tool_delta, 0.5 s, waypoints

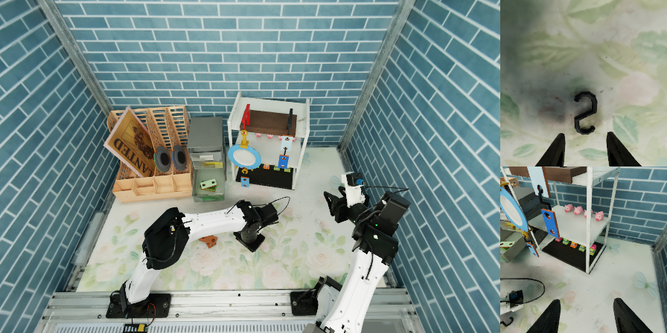R 265 596 388, -32 35 88, 94 0 34, 52. L 3 866 325, 2 100 1, 77 -1 -64, 40. Camera 894, 0 77 64, 100 -1 0

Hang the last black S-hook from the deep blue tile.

R500500500500500502501 L499500514500500502499
